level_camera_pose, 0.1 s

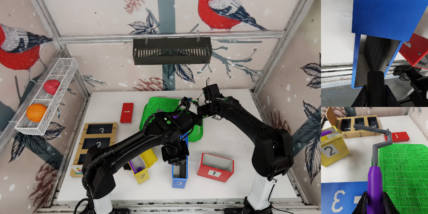R 87 699 496, -81 57 9, 12 1 99, 21. L 61 719 287, 27 95 -17, 96 -24 17, 23. Camera 894, -2 78 63, 100 3 0
R522675374419557509512501599021 L515680322527595483596476517023

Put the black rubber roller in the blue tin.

R522675374418557509512501599000 L515680322527595484595475516036
